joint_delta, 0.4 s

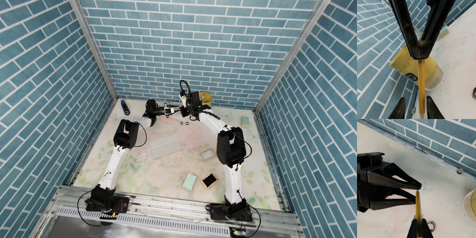R joints 23 123 105 -22 -7 -6, 541 -47 161, 64 40 -65, 54 -84 1, 6. L joints -16 157 116 45 60 44, 581 -11 121, 25 -97 3, -66 -19 -73, 26. Camera -122 -42 861, 64 2 -77, 5 -100 2

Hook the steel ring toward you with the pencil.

R501499499501502501494 L490514527471481503500
